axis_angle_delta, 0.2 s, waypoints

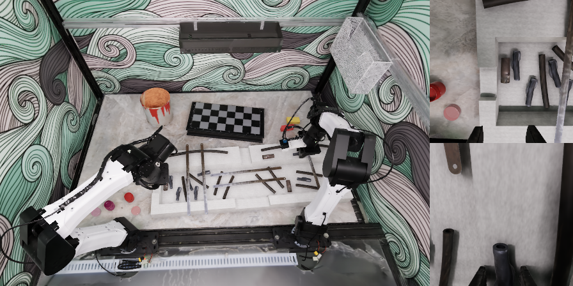R 322 -363 66, 1 8 -100, 100 5 1, 27. L 183 198 156, 28 1 -96, 5 -100 0, 36. Camera -180 21 918, 55 -3 -83, -4 -100 1

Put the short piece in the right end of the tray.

right position: -0.1 0.0 0.0; rotation: -0.19 0.73 0.65 0.2; gripper: 2.5
left position: -0.1 0.0 0.0; rotation: -0.28 0.94 0.18 0.2
